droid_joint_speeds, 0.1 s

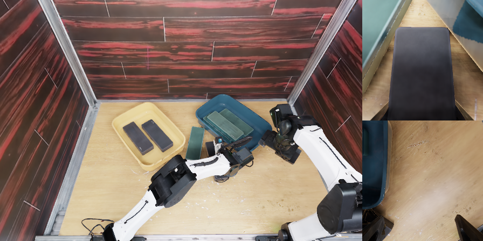R joints 5 87 77 -70 11 46, 303 -307 166, 19 -17 -97, -67 -74 0, 92. L joints -60 140 110 -43 -36 -63, 350 -98 18, 63 10 -77, 15 -99 -1, 68. Camera -123 70 896, 63 0 -78, -1 -100 0

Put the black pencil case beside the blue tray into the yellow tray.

[0.00, 0.00, 0.00, 0.00, 0.00, 0.00, 0.03, 0.00, -0.21, 0.08, -0.30, 0.00, 0.01, 0.41]
